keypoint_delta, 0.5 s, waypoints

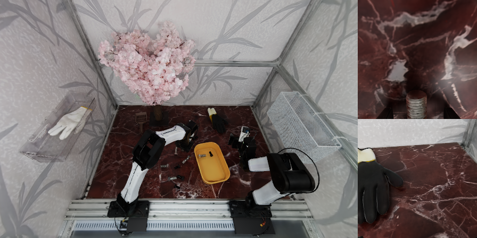R 386 778 502, 16 34 93, 99 -2 -17, 92. L 44 865 460, 6 99 10, 85 0 -52, 43. Camera 880, 1 77 63, 100 -1 0

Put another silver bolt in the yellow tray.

R500500500 L503499503505499501497499506
